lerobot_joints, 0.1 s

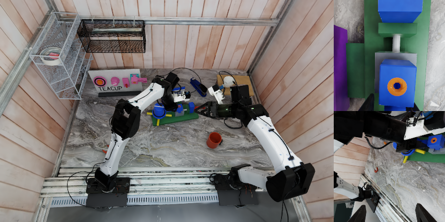R joints 12 66 61 -42 -46 22, 255 -125 257, 29 81 -51, 30 -59 -75, 63. L joints -35 132 116 -58 13 42, 400 -22 75, 9 -33 -94, -98 -19 -3, 36. Camera -180 50 950, 54 -3 -84, -3 -100 2
{"right_j1.pos": 12.1, "right_j2.pos": 65.7, "right_j3.pos": 60.8, "right_j4.pos": -42.4, "right_j5.pos": -46.4, "right_j6.pos": 22.2, "right_grip.pos": 67, "left_j1.pos": -34.9, "left_j2.pos": 132.1, "left_j3.pos": 116.2, "left_j4.pos": -57.9, "left_j5.pos": 13.1, "left_j6.pos": 41.9, "left_grip.pos": 39}

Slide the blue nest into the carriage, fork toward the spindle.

{"right_j1.pos": 12.1, "right_j2.pos": 65.7, "right_j3.pos": 60.8, "right_j4.pos": -42.4, "right_j5.pos": -46.4, "right_j6.pos": 22.2, "right_grip.pos": 69, "left_j1.pos": -33.9, "left_j2.pos": 129.3, "left_j3.pos": 119.2, "left_j4.pos": -68.6, "left_j5.pos": 14.0, "left_j6.pos": 43.4, "left_grip.pos": 39}
